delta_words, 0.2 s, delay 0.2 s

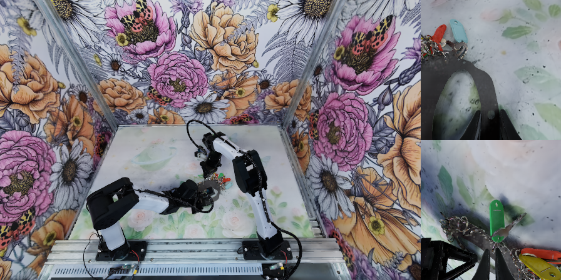R -26 835 463, -31 90 -30, 68 43 59, 7. L -16 871 344, 70 67 24, 27 6 -96, 20. Camera 885, 0 76 65, 100 0 0

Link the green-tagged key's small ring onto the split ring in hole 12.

R right 8 up 20 away 5 tipaway 1 open 16 L left 6 up 22 tipaway 0 open 16
